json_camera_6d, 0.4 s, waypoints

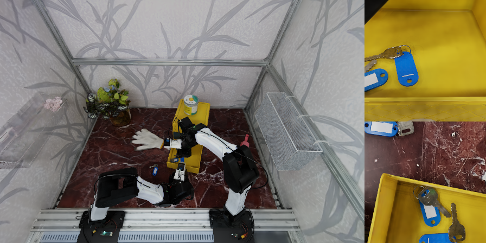R -21 173 865, -45 56 70, 1 -77 63, 43. L -1 275 877, 21 -42 88, 97 19 -14, 36. Camera 887, 1 -64 -77
{"right": {"position": [-0.021, 0.173, 0.865], "rotation": [-0.895, -0.290, -0.340, 0.011, -0.775, 0.632], "gripper": 0.043}, "left": {"position": [-0.001, 0.275, 0.877], "rotation": [0.106, -0.889, -0.446, 0.972, 0.188, -0.144], "gripper": 0.036}}

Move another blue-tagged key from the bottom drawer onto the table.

{"right": {"position": [-0.021, 0.173, 0.865], "rotation": [-0.895, -0.290, -0.340, 0.011, -0.775, 0.632], "gripper": 0.043}, "left": {"position": [-0.004, 0.274, 0.871], "rotation": [0.096, -0.881, -0.464, 0.974, 0.180, -0.140], "gripper": 0.000}}
